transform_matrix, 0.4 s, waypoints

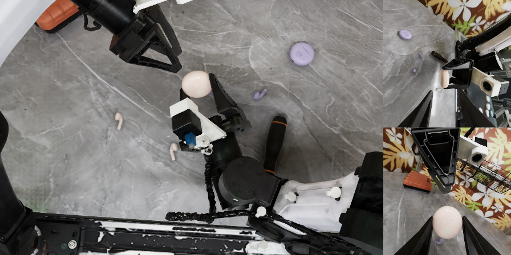R 247 7 170, 93 37 1, 32 -83 46, 49. L 278 49 217, -35 -75 -56, -80 -7 60, 49. Camera -6 5 803, 29 2 -96, 6 -100 0
right matrix: -0.183 0.324 0.928 0.247 0.425 -0.826 0.372 0.007 0.887 0.462 0.014 0.170; gripper: 0.049
left matrix: 0.486 -0.800 -0.351 0.278 -0.657 -0.069 -0.751 0.049 0.576 0.596 -0.559 0.217; gripper: 0.049

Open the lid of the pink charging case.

right matrix: -0.211 0.361 0.908 0.243 0.389 -0.821 0.417 0.003 0.897 0.441 0.033 0.175; gripper: 0.006
left matrix: 0.500 -0.798 -0.337 0.275 -0.597 -0.035 -0.802 0.043 0.627 0.602 -0.494 0.216; gripper: 0.050
